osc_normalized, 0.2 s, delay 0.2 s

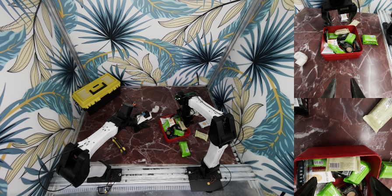R 310 -220 100, -8 -13 -99, -96 -26 11, 85. L 251 42 173, 12 -83 -55, -99 -16 2, 22. Camera -109 70 895, 62 -3 -78, -2 -100 2

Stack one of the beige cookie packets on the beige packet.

[0.000, -0.001, -0.029, 0.002, 0.011, 0.010, -1.00, 0.000, 0.000, 0.000, 0.000, 0.000, 0.000, 0.48]
